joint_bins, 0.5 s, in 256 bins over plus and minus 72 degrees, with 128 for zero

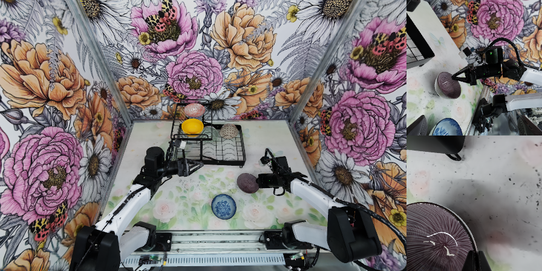R joints 9 72 33 -25 -15 7, 259 -221 61, 39 32 -87, 16 -95 -28, 4. L joints -15 62 35 10 60 -38, 246 88 258, 25 -96 -15, -56 -27 79, 83. Camera -129 70 892, 64 -1 -77, -1 -100 0

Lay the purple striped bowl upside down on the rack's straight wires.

128 125 135 118 127 129 0 123 126 102 167 131 106 230
